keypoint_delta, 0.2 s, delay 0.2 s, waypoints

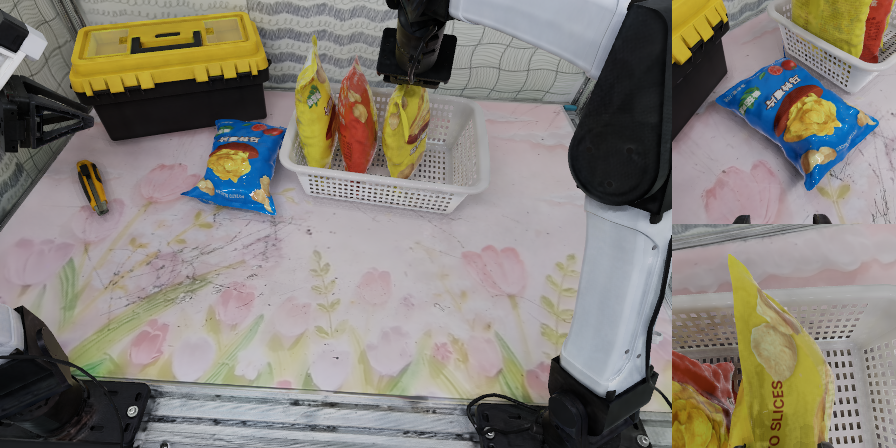R 130 348 588, 14 79 60, 98 -1 -22, 30. L -349 341 468, 72 46 52, 60 -2 -80, 31. Camera 556, 2 77 63, 100 -2 0

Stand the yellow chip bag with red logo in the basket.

R501498499492501502507500499 L500501500500498500500499500
